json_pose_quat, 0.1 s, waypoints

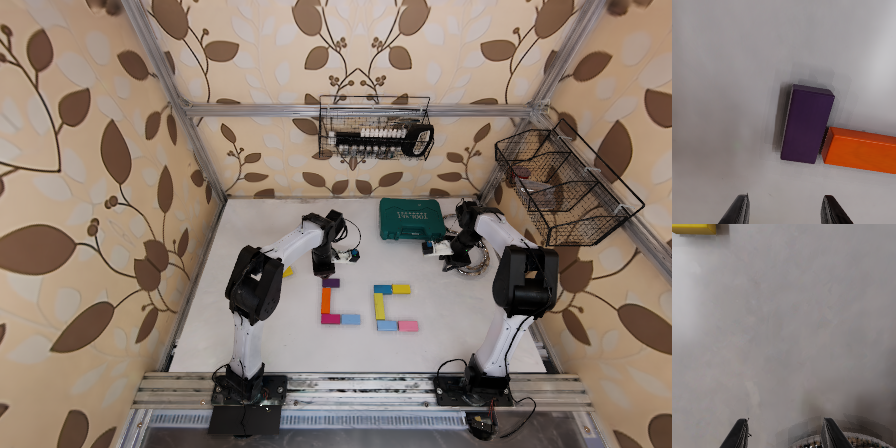R 369 -299 72, 0 20 -98, 100 -1 0, 40. L 339 109 74, 2 -1 -100, -99 -14 -2, 41. Camera -127 59 889, 63 1 -77, 1 -100 -1
{"right": {"position": [0.369, -0.299, 0.072], "rotation": [0.073, -0.706, -0.701, -0.072], "gripper": 0.040}, "left": {"position": [0.339, 0.109, 0.074], "rotation": [0.002, -0.753, 0.658, -0.013], "gripper": 0.041}}

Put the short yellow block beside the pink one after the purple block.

{"right": {"rotation": [0.077, -0.706, -0.701, -0.072], "gripper": 0.041}, "left": {"position": [0.349, 0.179, 0.064], "rotation": [0.002, -0.784, 0.621, 0.000], "gripper": 0.048}}
